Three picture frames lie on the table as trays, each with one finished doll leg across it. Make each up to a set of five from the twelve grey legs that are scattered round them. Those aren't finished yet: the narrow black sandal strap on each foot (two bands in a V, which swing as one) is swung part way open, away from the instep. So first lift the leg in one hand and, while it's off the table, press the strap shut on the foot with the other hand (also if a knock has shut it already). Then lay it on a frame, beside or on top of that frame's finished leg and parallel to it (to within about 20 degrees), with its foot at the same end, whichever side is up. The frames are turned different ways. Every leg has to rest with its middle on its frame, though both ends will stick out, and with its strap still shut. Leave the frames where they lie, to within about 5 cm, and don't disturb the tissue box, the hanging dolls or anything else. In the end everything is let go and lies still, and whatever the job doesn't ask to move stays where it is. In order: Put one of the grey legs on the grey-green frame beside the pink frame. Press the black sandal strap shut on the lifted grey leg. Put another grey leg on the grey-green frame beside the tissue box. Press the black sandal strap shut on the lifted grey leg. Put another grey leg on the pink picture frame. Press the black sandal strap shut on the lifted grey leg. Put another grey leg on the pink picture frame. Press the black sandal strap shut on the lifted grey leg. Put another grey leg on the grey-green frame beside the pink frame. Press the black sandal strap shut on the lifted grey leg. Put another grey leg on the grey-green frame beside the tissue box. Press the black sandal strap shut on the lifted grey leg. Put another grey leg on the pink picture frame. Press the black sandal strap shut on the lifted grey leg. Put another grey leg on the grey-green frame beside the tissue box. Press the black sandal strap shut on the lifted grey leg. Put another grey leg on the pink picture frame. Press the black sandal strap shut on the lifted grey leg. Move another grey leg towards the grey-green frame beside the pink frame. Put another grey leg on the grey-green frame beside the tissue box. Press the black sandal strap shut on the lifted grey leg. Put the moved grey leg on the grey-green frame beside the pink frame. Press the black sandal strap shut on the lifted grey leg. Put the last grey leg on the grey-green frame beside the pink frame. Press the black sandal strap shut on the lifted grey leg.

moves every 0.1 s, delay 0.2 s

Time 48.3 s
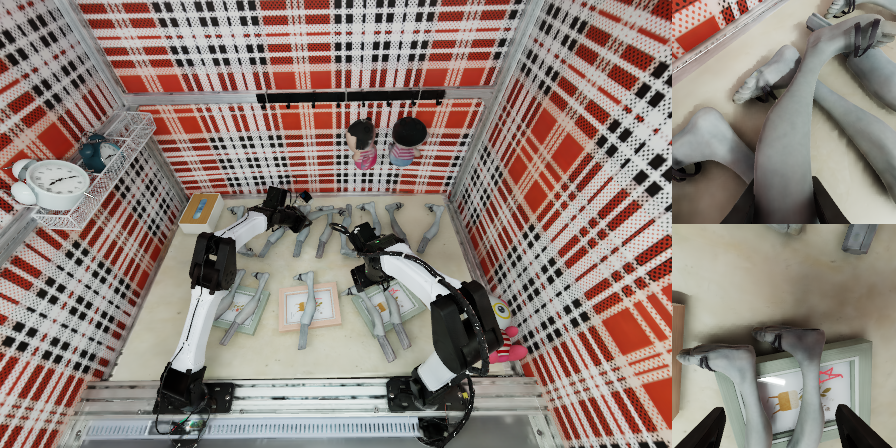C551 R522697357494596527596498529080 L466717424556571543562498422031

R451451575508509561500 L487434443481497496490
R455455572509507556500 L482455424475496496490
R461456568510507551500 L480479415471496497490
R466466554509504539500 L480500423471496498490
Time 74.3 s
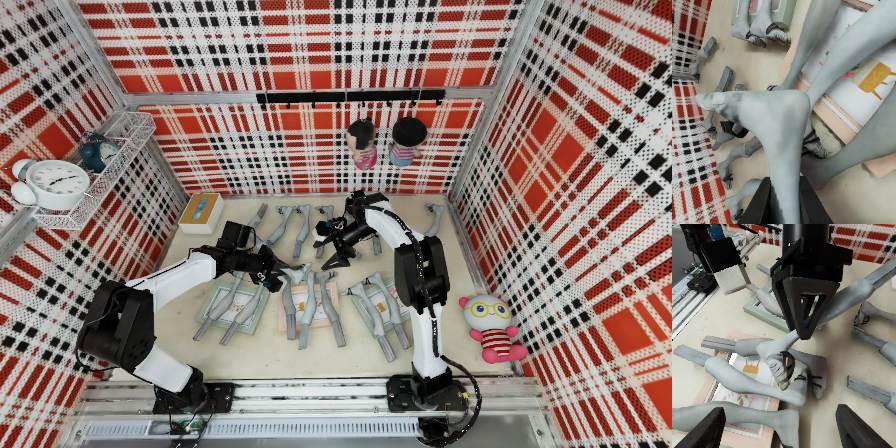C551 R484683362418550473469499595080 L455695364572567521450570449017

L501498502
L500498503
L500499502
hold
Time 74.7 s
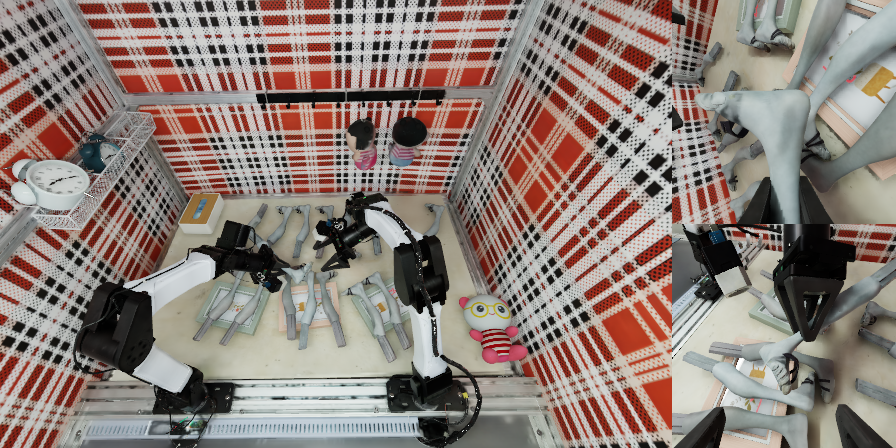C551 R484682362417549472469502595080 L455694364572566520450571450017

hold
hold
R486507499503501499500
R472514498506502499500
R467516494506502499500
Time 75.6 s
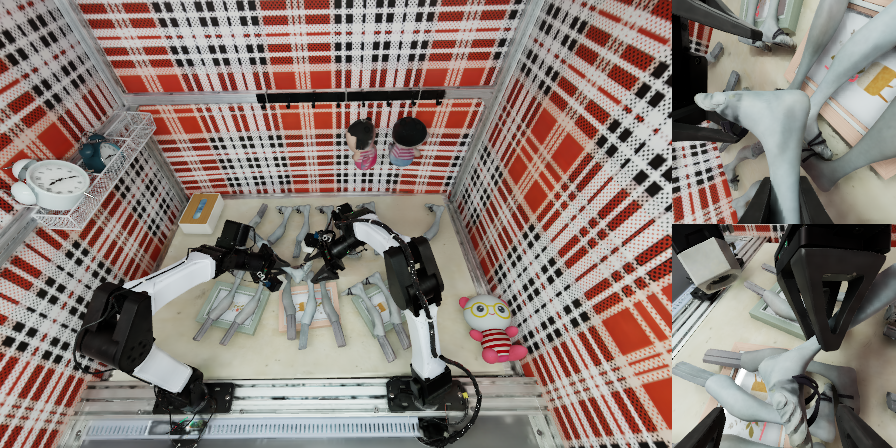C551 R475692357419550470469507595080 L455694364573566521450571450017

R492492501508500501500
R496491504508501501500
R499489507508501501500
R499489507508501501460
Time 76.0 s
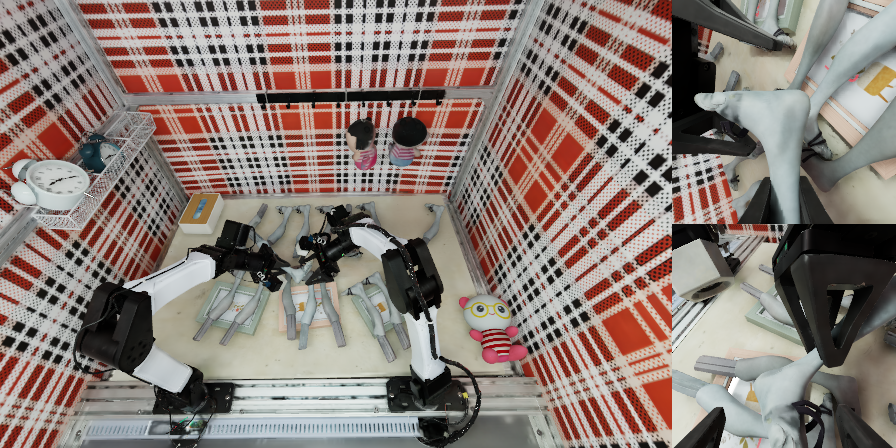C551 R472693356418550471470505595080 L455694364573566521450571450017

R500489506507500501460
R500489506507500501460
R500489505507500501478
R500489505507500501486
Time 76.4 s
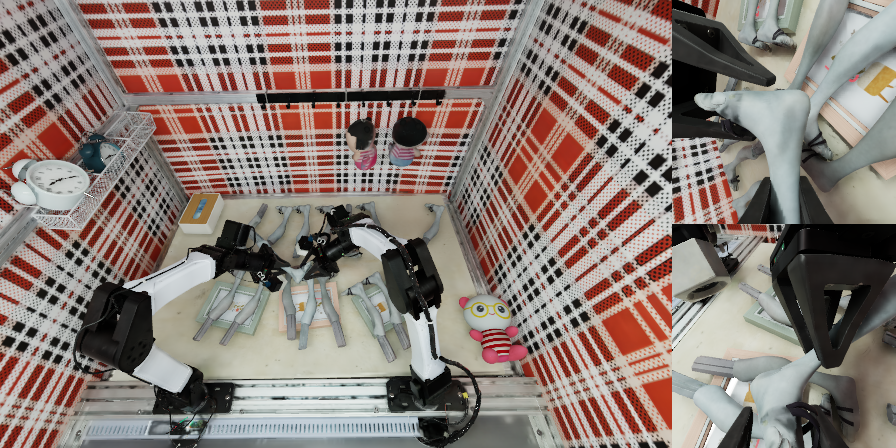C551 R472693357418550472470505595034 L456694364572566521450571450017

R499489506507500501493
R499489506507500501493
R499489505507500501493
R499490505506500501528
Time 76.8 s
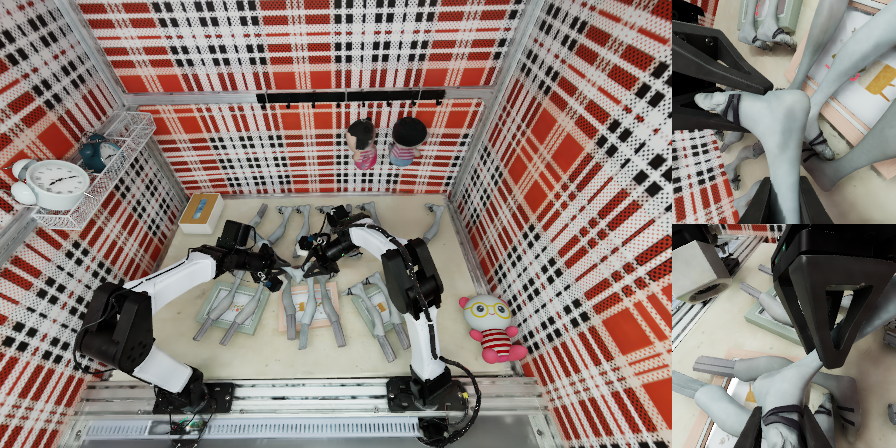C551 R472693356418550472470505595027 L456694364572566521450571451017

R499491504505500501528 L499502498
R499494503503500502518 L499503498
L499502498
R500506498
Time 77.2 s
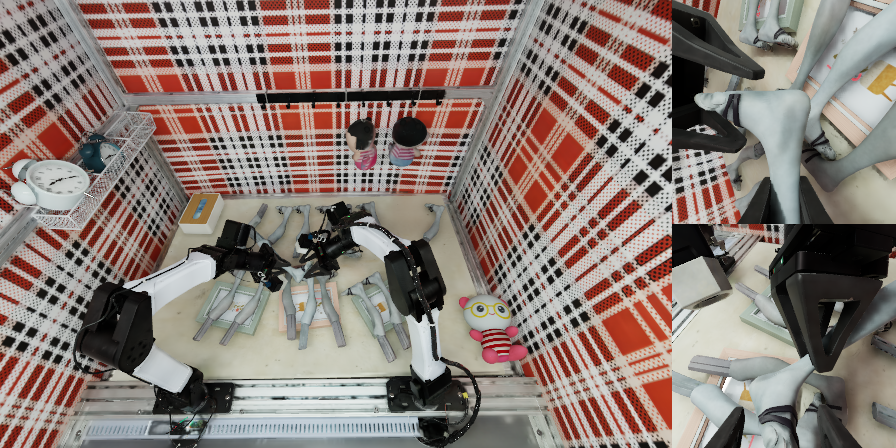C551 R472689358418551475470498595053 L456694364573566521450571451017

R500506497
R500506497
R501506497
R501506498
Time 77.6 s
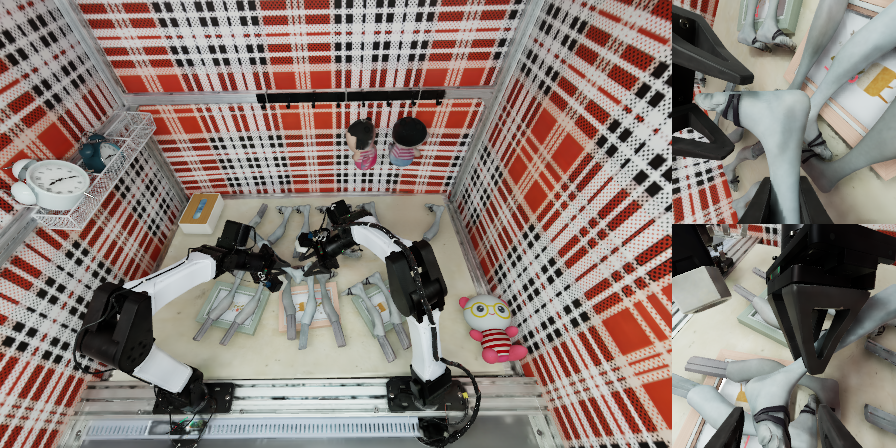C551 R472689358417551476470497595053 L456694364572566521450571450017

R501506498
R501506498
R500505498
R500504499
R500503499
R500502500
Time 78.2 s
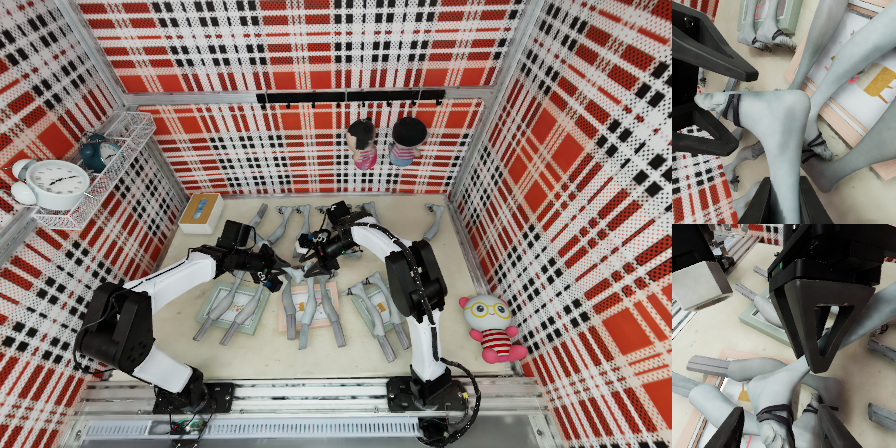C551 R472689358418551475470498595053 L456694364572566521450571450017

R500502500
hold
hold
hold
hold
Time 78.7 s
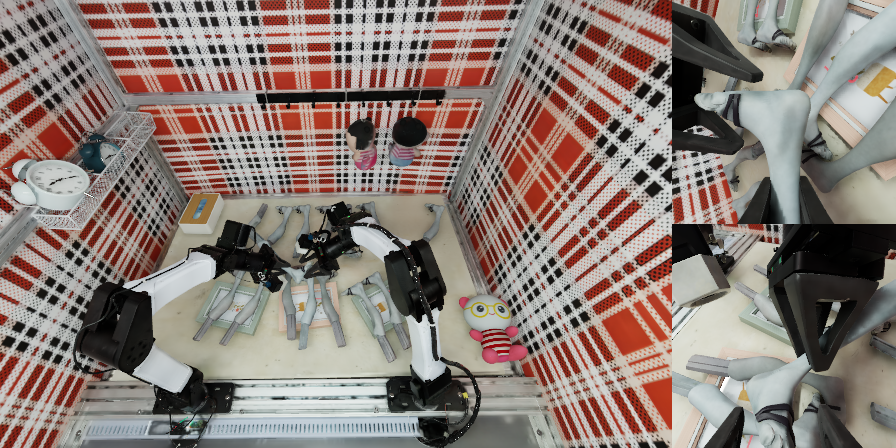C551 R472690358418551475470499595053 L456694364572566521450571450017

R499498500
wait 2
R511495496498498498500
R522492491496497497500
R536484505495502494495
R548478523496507492495
R558480542496518487500 L494504504492488501490
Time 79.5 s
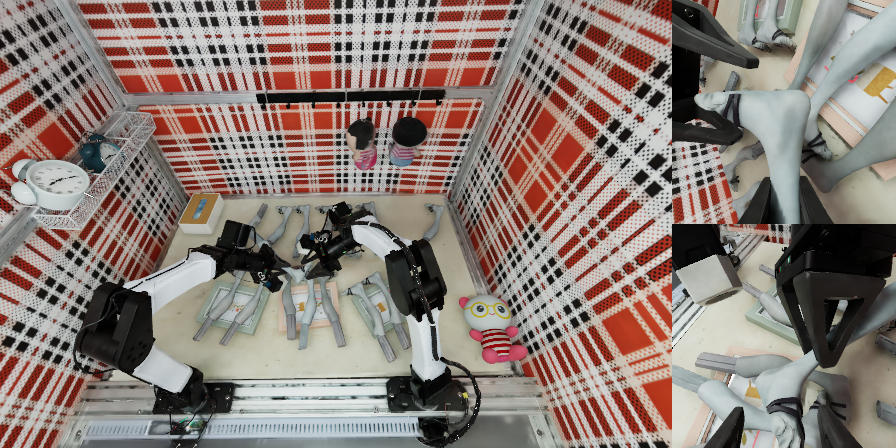C551 R477689357419552472469503595052 L456694364572566521450571450017

R565488551494526482500 L487507508484475502490
R571501549489534477500 L479508509478461501490
R573507548486540474500 L474508508474453500490
R572511553486543473500 L469505506474445497490
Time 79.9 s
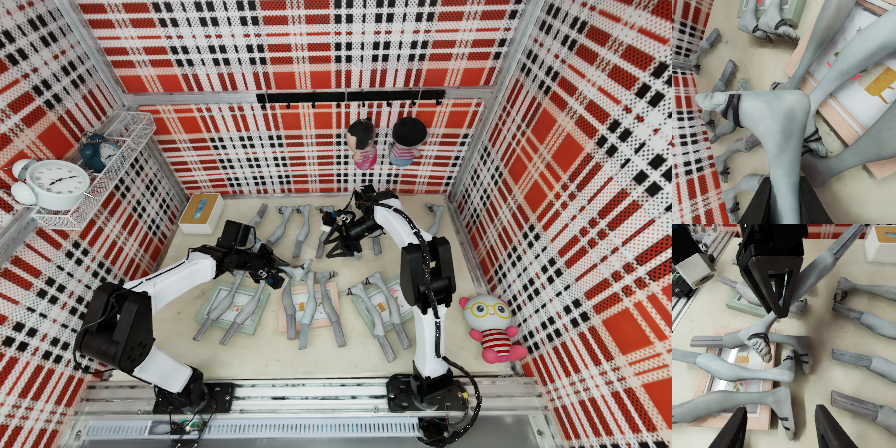C551 R495681374419559491493506600049 L453696365567570525458564435017

R570511559487545473500 L466502507476440495490
R570511564490547475500 L463502506478437493490
R573515564492550477500 L461500508481435491490
R578517559494552481500 L460498507484434488490
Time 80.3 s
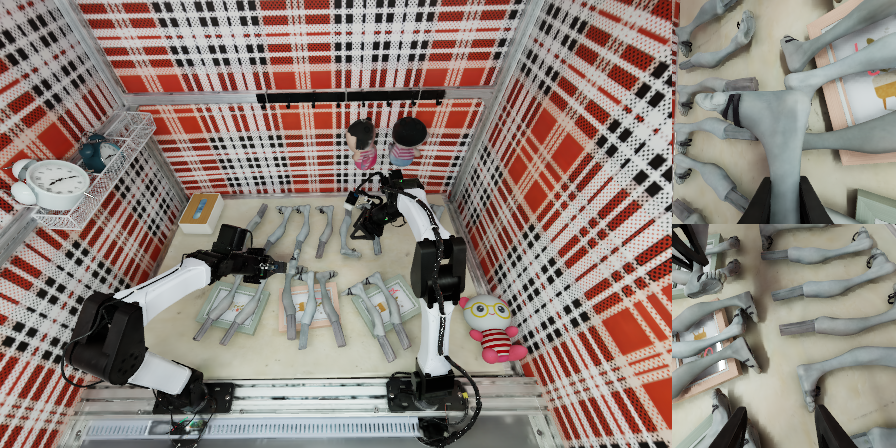C551 R516683391435575514537515592049 L444698364551577539502544410017

R583514559498554483500 L459497506487434486490
R587511555503555486500 L460495504492435484490
R591508553506556488500 L461492504496437483490
R594510541507557490500 L465490507502443481490
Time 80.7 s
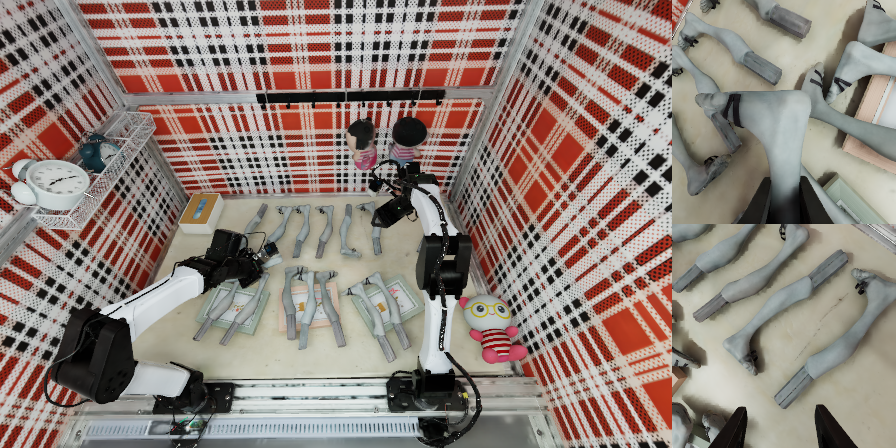C551 R538689405459585533577513562049 L434697362530580553559528424017

R596514530507557491500 L469486511507448480490
R594516525506556491500 L475501510508458484490
R592508527509554490500 L480514509508467487490
R585502535512549490500 L486527505506478492490
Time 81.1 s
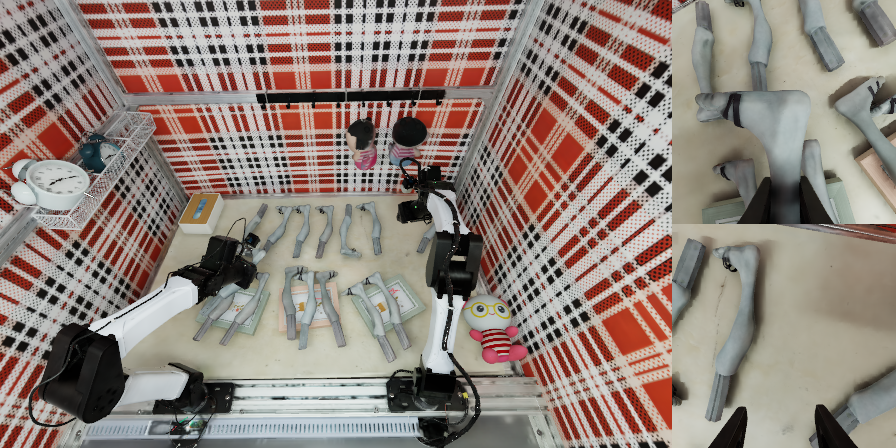C551 R564699412487589544599507514049 L428697361513576563592515462017

R579509536511544491500 L490532504504487496490
R567518535510535492500 L494528506504492499490
R557519533510528492500 L496523507504495500490
R541521527508520492500 L496516507504496501490
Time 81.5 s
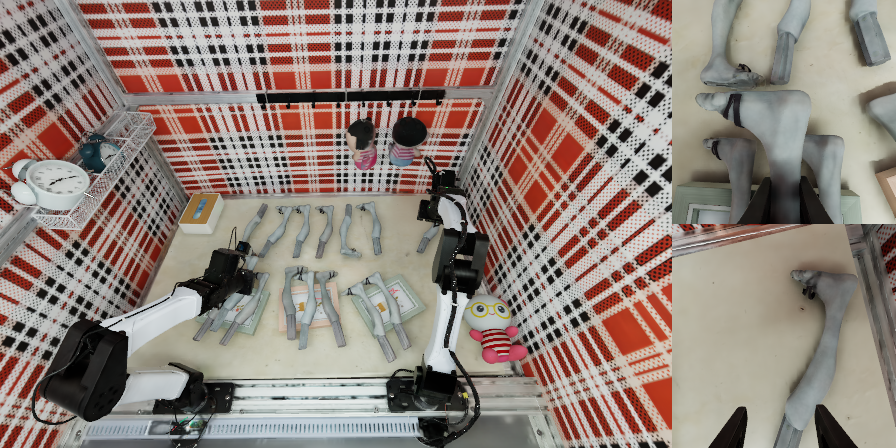C551 R585705419511587548596502474049 L425710359507577563597509477017

R530521524508514492500 L497511506504497501490
R522518520507509493500 L497505506504498501490
R519515517506507493500 L497501506504498501490
R517510514505505493500 L497499506503498501490
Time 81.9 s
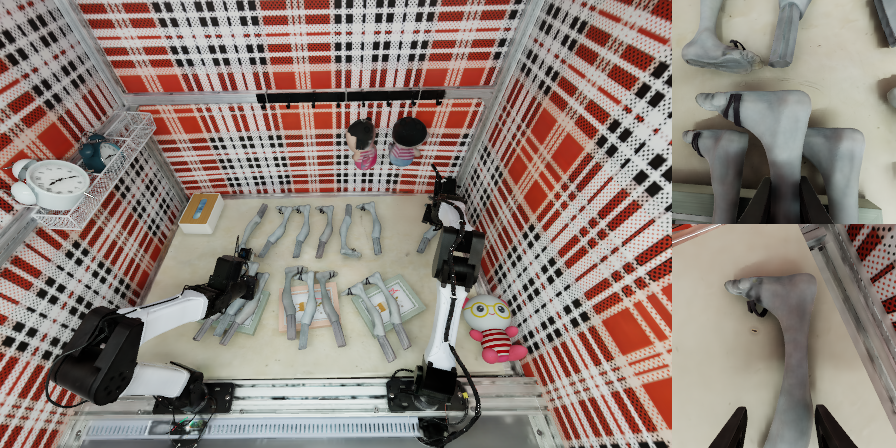C551 R592717424518586547592501462049 L425715358507577563597509479017

R516508511504505494500 L497499505503498502490
R516500510504505494500 L497500504502498502490
R515494510505505494500 L497500504502498502490
R515495508504505494500 L497500503
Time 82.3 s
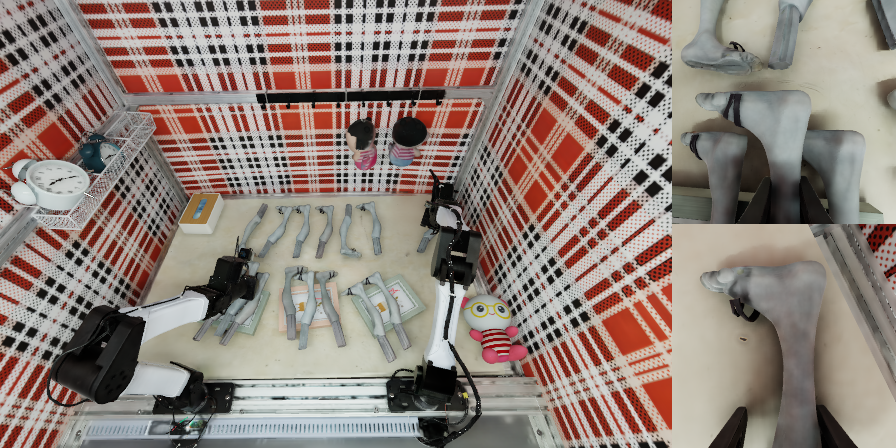C551 R592722425519586547592501461049 L425715359506576564597509479017

R515495507504505494500 L498499502
R514495507504505494500 L498499502
R514495507503504494500
R513495506503504495500
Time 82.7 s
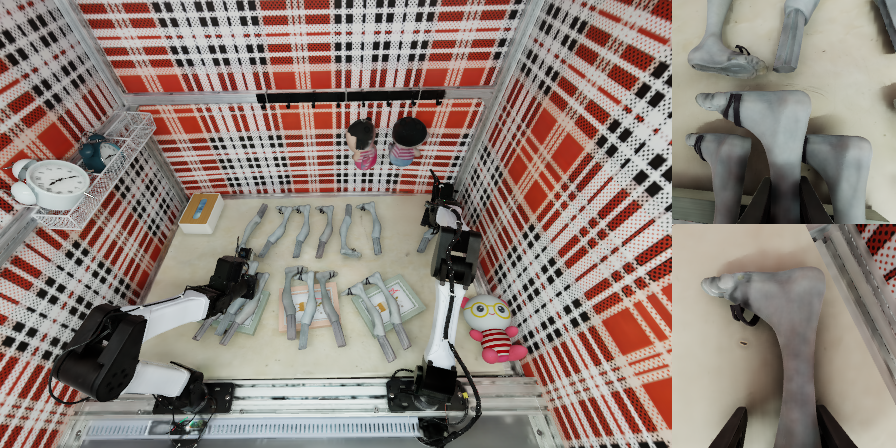C551 R593722426520585548592501461049 L424715360505576565598511481017

R510495504502503496500
R506495502502502497500
R503495502
R500496502
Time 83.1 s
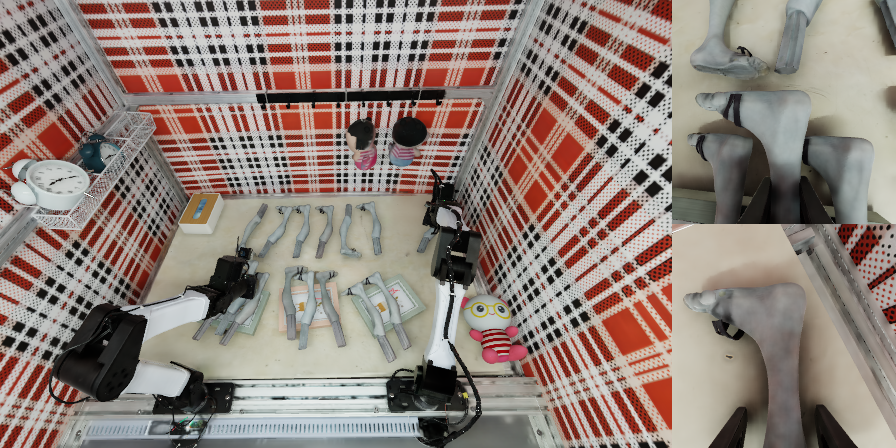C551 R596722427525584549590497458049 L424715360504575566598511481017

R498497501
R498498500
R498498500
R498498500
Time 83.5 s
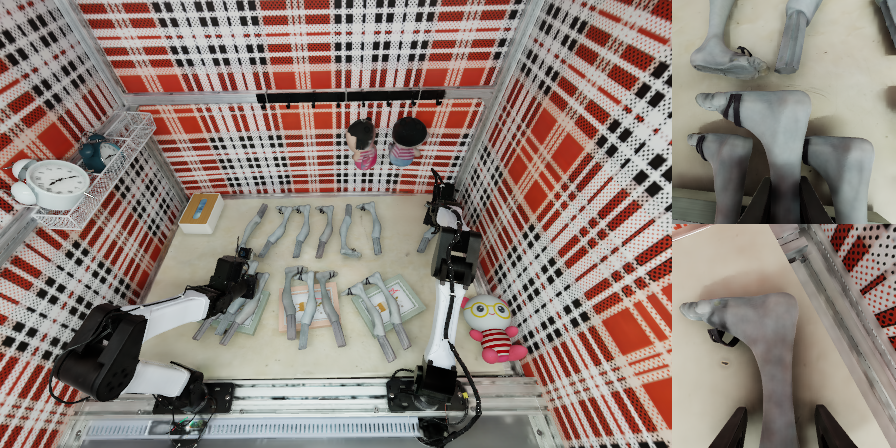C551 R597722427526583549590497457049 L424715360504575565598511481017

R498498500
R498498500
R498498500
R499498500
R499498499
hold
R499498500
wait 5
R499499499500500501460 L501500499500500500515
R499499499500500501460 L501500500500500500515
R499499499500500500476 L500500500500500500513
R500499500500500500486
R500499499500500500486
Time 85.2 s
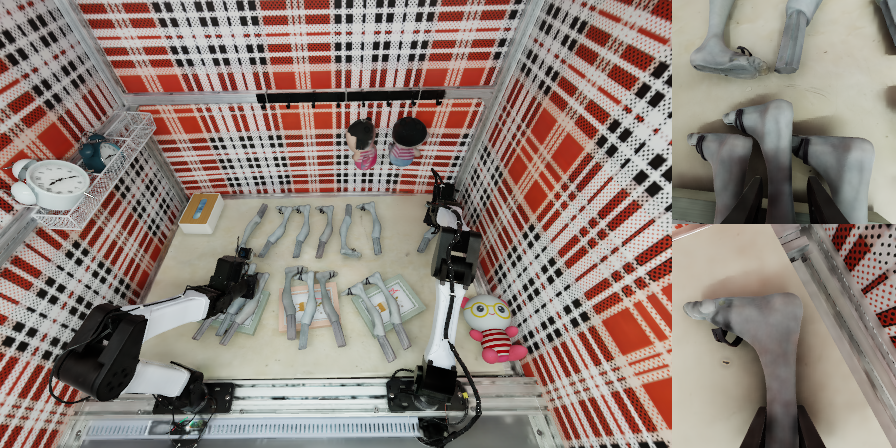C551 R596722427526583549590497457021 L424715360504575565598511481030

R500498499500500500486
R500499500
hold
R497493493496499502490
R493487486492498503490
R485464489495494506490
R478441496499491507490
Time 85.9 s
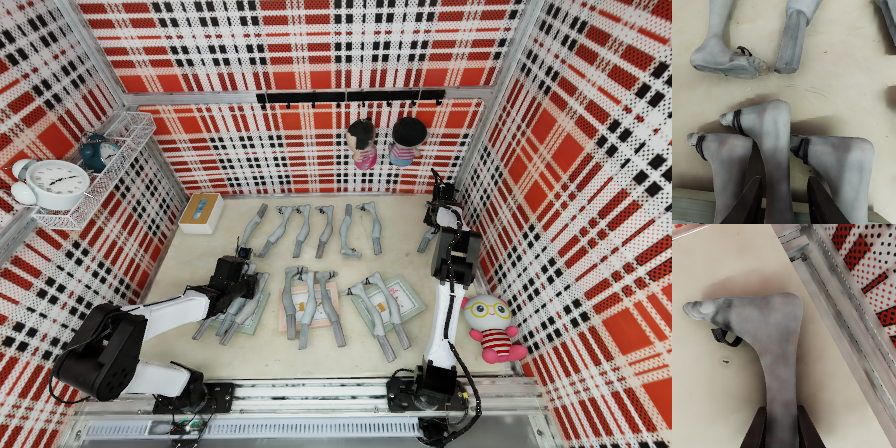C551 R596722426525584547590497457021 L424715360504575565598511481030

R462434489502485512490 L498499488495500501500
R447435479503480515490 L495498477490500503500
R434455459499476519490 L508474477493509500540
R425476447495474521490 L523449484499516497540
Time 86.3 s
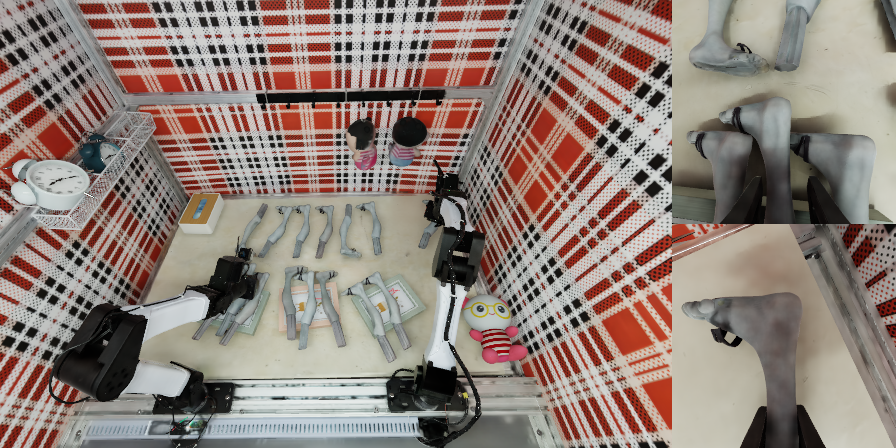C551 R589706422512587548594506465021 L423715358503578563597512480030

R420494443493472522490 L547436495504531492530
R420501444492472523490 L564437501506544490510
R420498447494472524490 L570455499504553490505
R421492450495472524490 L573468494504559491500
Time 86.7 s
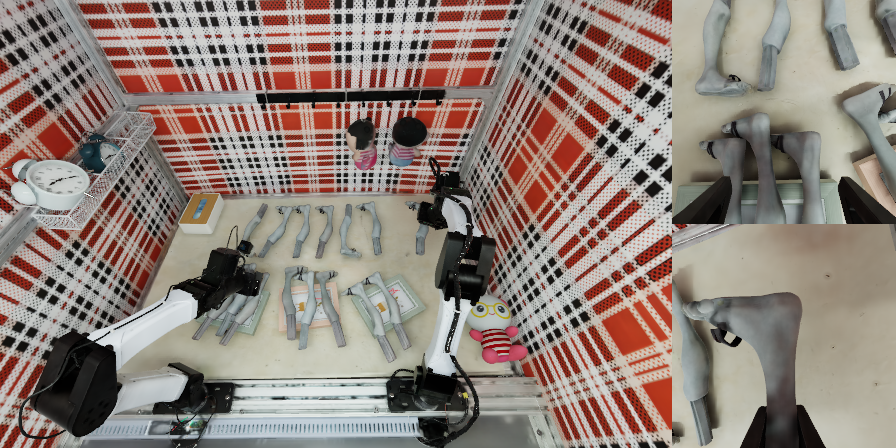C551 R568699404484589542596524486021 L432696359521573565592508461079

R421488449496472525490 L573478496503560491500
R421487448496472525490 L572479498503559490500
R422488446495472526490 L566477503503554490500
R423488445495473526490 L560476502504549489500
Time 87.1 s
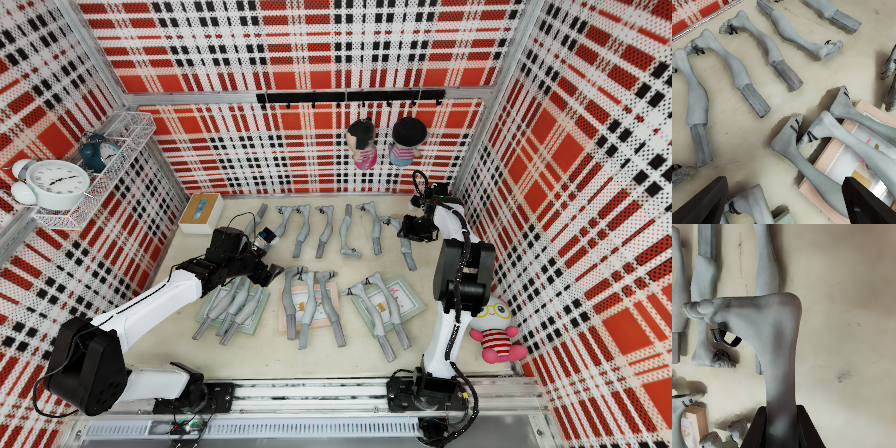C551 R546697389456585530590544508021 L452688363558568545559503419079

R425489446494474525490 L552477503504541490500
R428490447494475524490 L545480503504535491500
R438490454494478521490 L541488502502527492500
R447491459494482519490 L539495501501522493500
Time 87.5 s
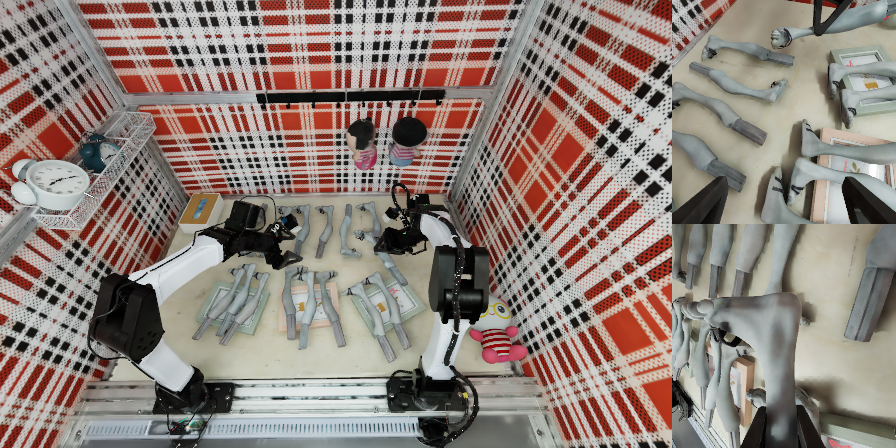C551 R525696374434574512575562526021 L467682372576561522524505403079

R461492468495487515490 L531504493499515495500
R470493474496490512490 L524509489497511497500
R481493483497493509490 L514506488497507498500
R488493489498496508490 L508502492497505498500
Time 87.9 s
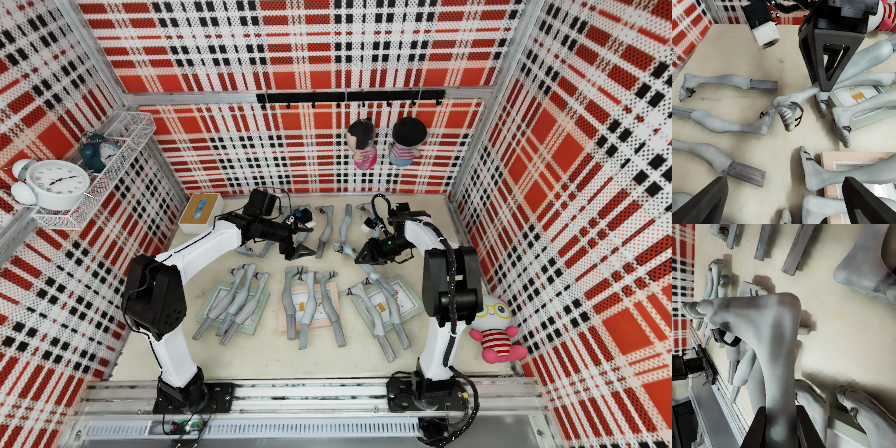C551 R512695365425567499562571533021 L477682374581558511509507401079

R492494492497497507490 L505500494498504497500
R493495493497498506490 L504499495498503497500
R493495494497498505490 L504499495498503497500
R494495494497498505490 L504499495498503497500
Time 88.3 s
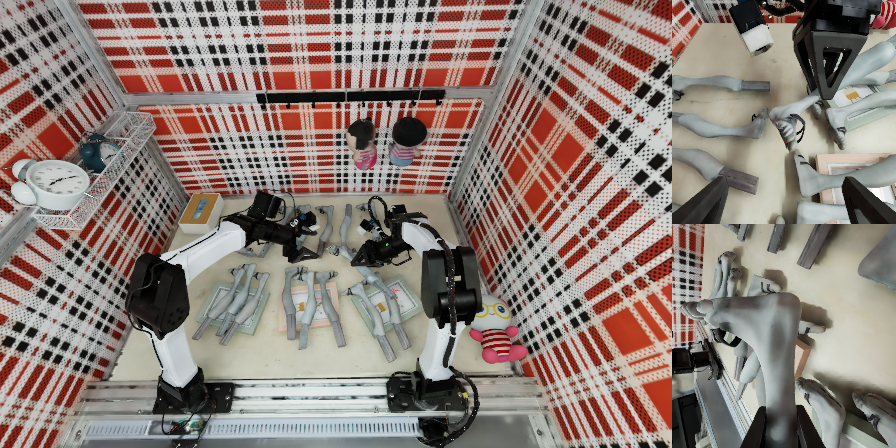C551 R511695364424565497560572535021 L478683374581558510507506400079

R494496494497498504490 L503499496498503498500
R496498496498498503490 L502500497
R497499498 L501500498
hold
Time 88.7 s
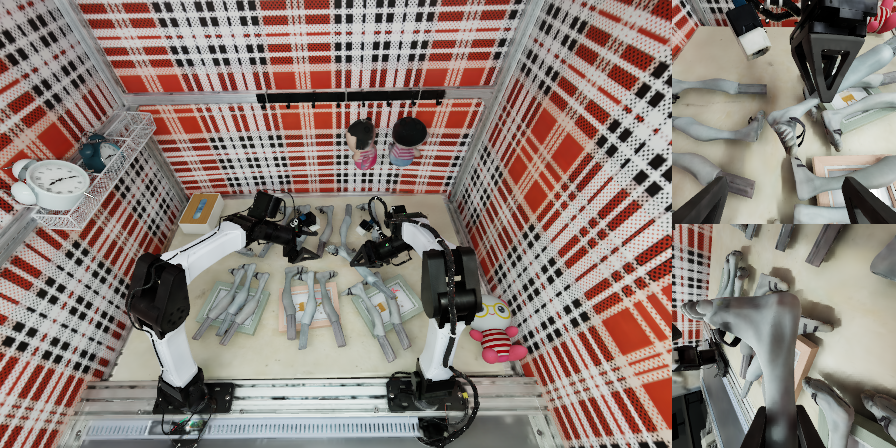C551 R510693362422562495557575534021 L479683373582557507505505400079

R499501501
R500502502
R500502503
R500502503
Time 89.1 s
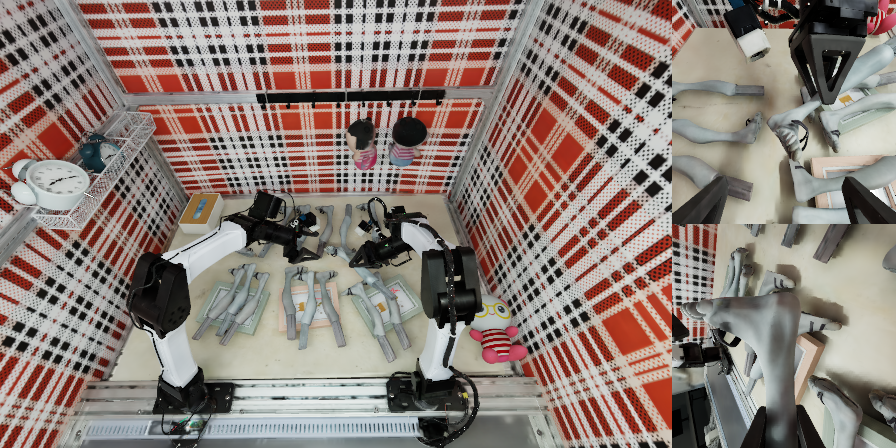C551 R509693362421561494556576534021 L479683373582556506504504400079

R500502502
R500503501
R501502501
R501502501
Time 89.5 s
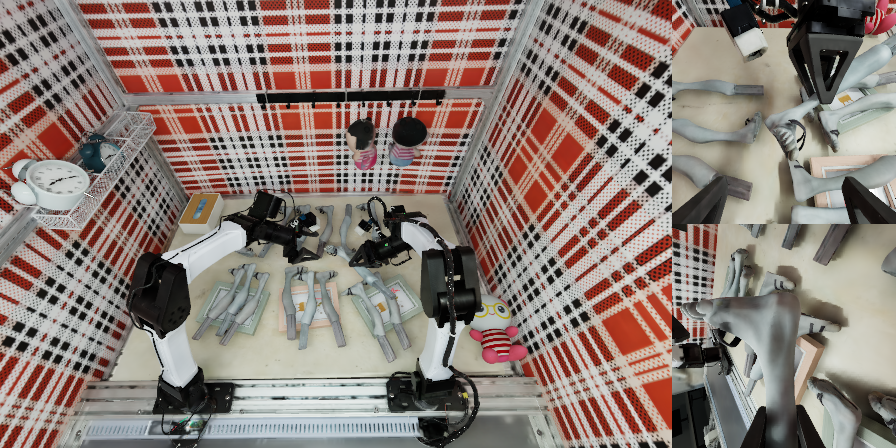C551 R509693362421561494556576534021 L479683372582557506504504400079

hold
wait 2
L519510503499499502500
L539521504496498505500
L543526504495499505500
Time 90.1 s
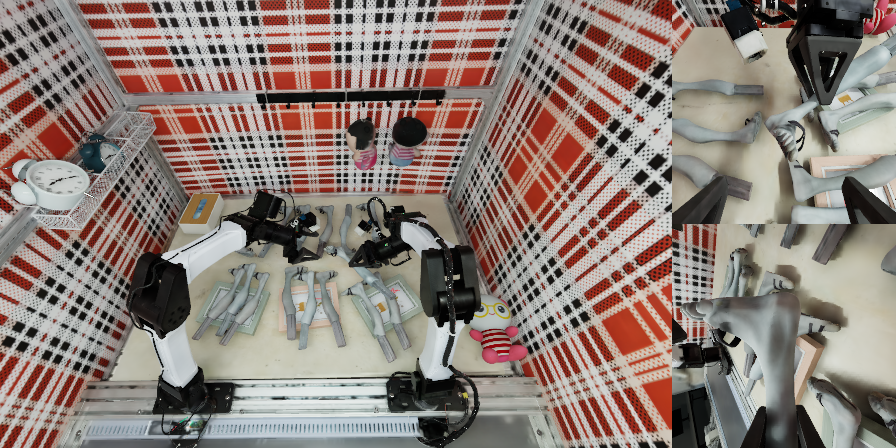C551 R509693362421561494556576534021 L480683372582557506504504400079

L535527503495498505500
L516518504496497504500
L506508507499496502500
L499501508500496501500
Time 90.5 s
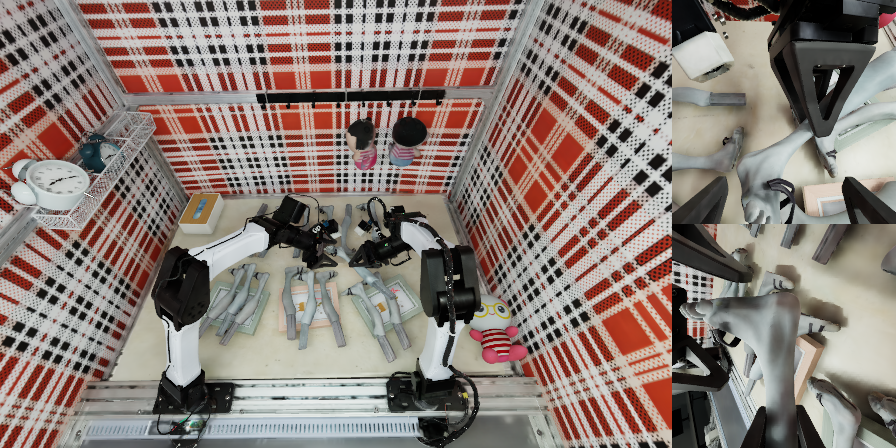C551 R509693362421561494556576534021 L493691370579561499499499400079

L495501507500496500500
L495501507500496500460
L496501506500497500460
L496501505500497501460
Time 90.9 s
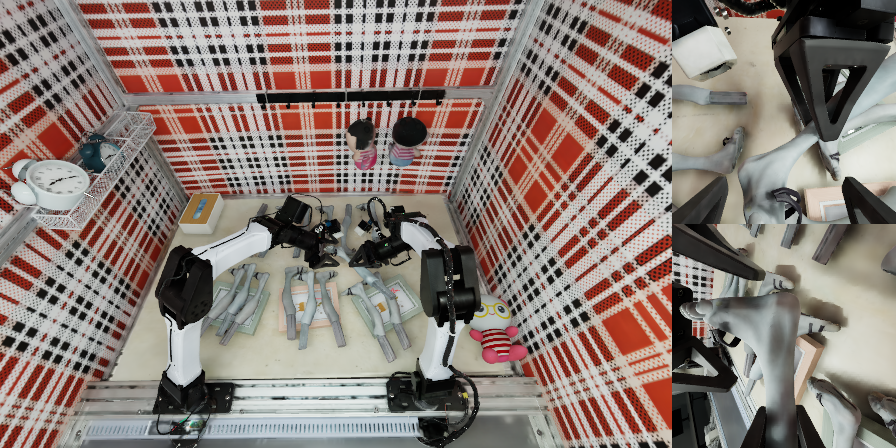C551 R509693362421561494556576534021 L494690371579561500500499400061

R500500503 L497502500498498500478
R500500503 L497502498498499500486
R500500503 L497503498497499500491
R500500502 L498503497497500500492
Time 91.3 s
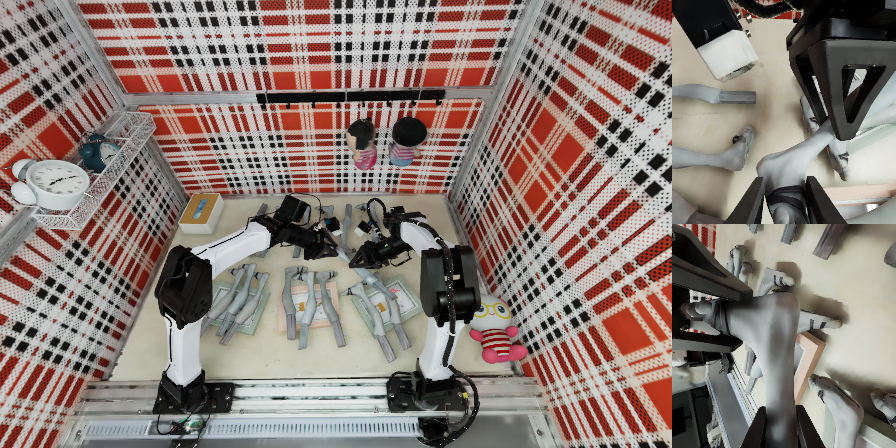C551 R509693361421561493556576533021 L493690373579561503503502400028

R500500502 L499503496498500500492
R500500502 L499503496498500500526
R500500502 L499503496498500500526
L498502497498500501518
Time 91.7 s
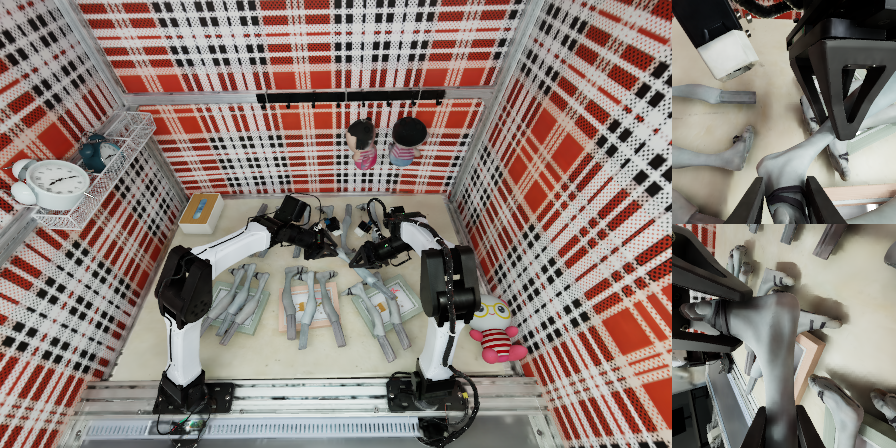C551 R509694362421561493556576534021 L493690373579561503503501400035

R500499497
R500499496
R500499496 L500498500
R500499497 L500498500
R500499497 L500498500
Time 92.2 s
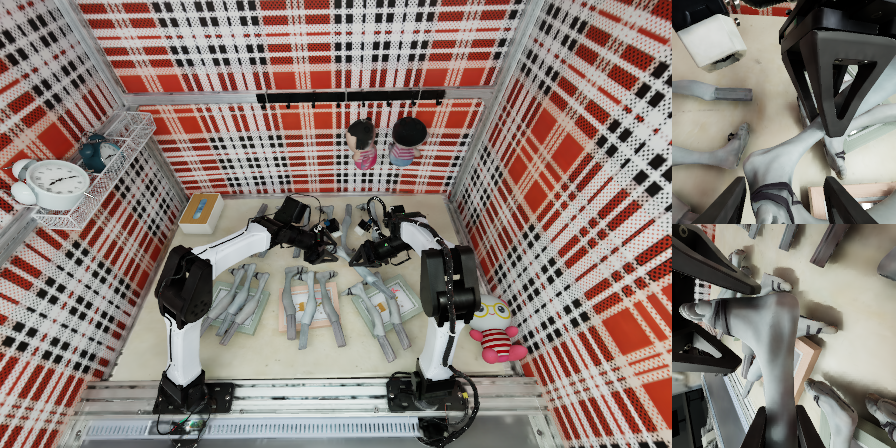C551 R509694363421562495556575535021 L493691372579561502503499400053

R500499498 L500497501
L500497502
L501496502
L501496502
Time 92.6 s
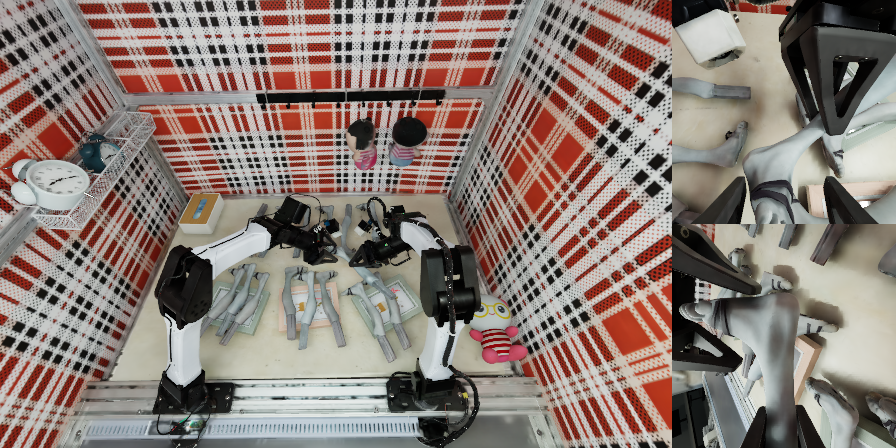C551 R509694362421562494556575534021 L492692372579562501503498400053

L501496502
L501496503
L501496503
L501497503
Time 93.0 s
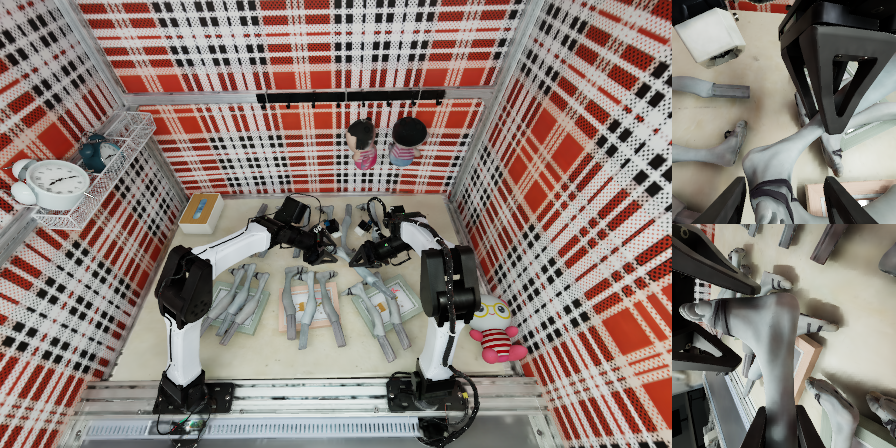C551 R509694362421562494556575534021 L492691371578562501503498400053

L501498502
L501498502
L501498502
L501499502
L501499502
L501499502
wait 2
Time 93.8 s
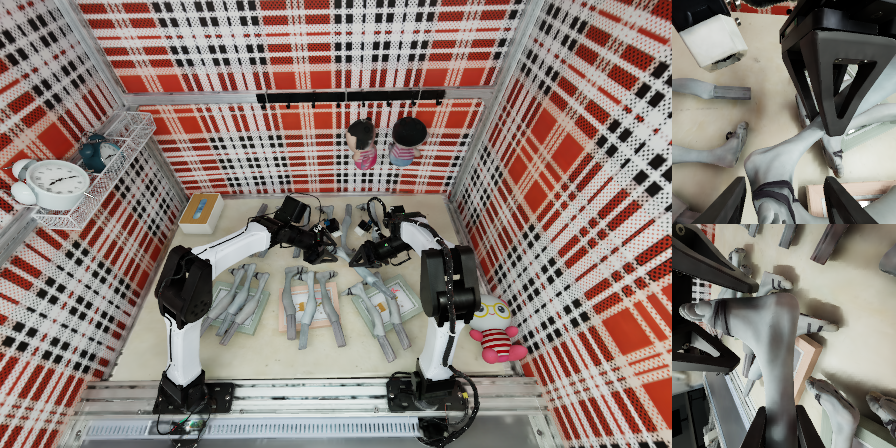C551 R509694362421561494556575534021 L492691372579562501503498400053

hold
hold
hold
L489497495498501501500
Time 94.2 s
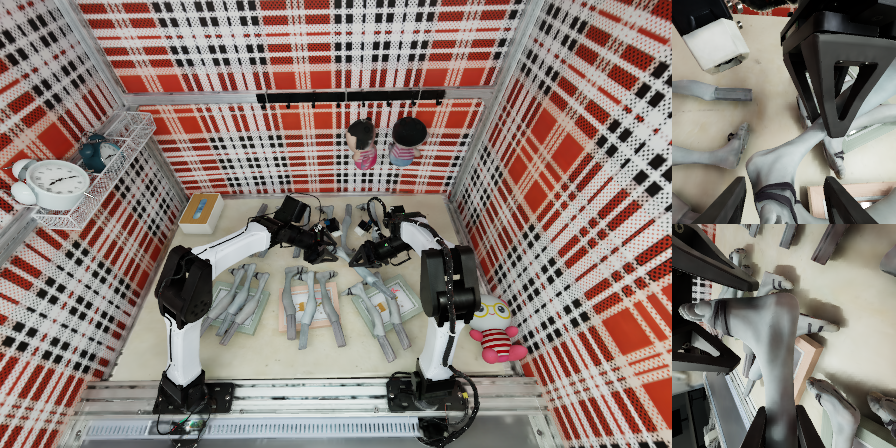C551 R509693362421561494556575534021 L493691372579561502503499400053

L479494490496502503500
L462482502497495503500
L448470515498487503500
R513506506508502490490 L437478534497474505500
R526512513516504481490 L432494545494464508500
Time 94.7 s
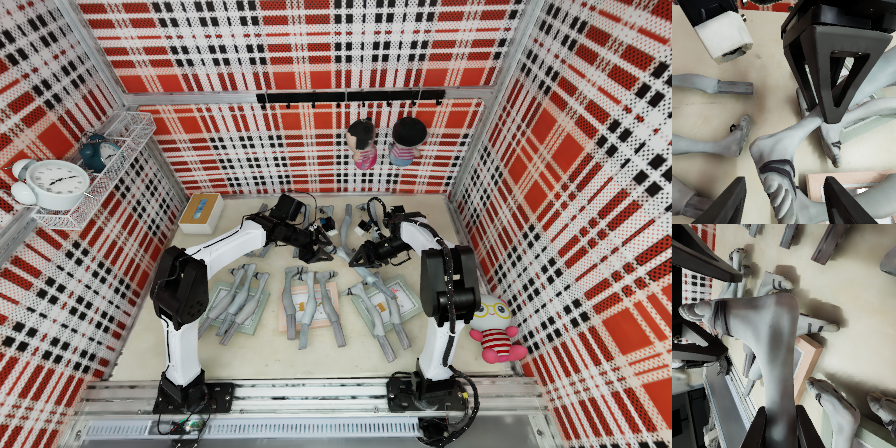C551 R509693362421561494556575534021 L485686374578563505507499400053

R546511515528508470490 L435520550489457510500
R560506518536510464490 L437539551485452512500
R570502518541513460490 L440548551484450512500
R572500520543514459490 L441553553483448512500
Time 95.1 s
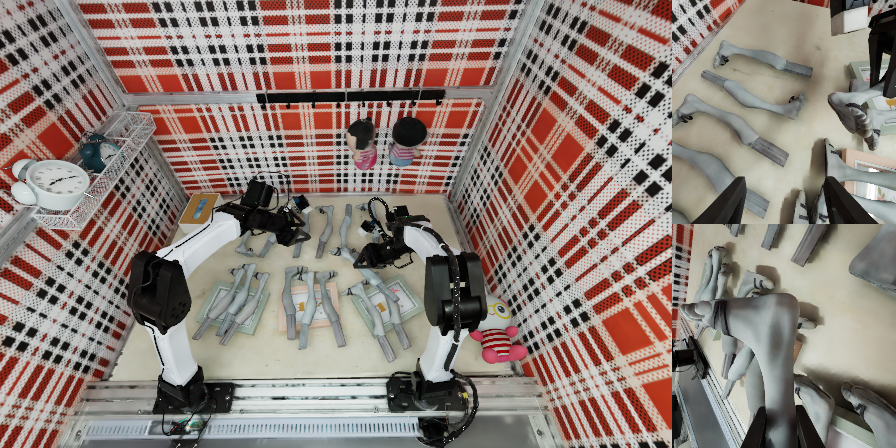C551 R517695361434574508570557544021 L466682388567568531542500409053

R566506518539514462490 L444557555484450512500
R561509518535514466490 L446552556486451511500
R549515519528512473490 L453544554490458509500
R540518519524511479490 L460539551493463508500
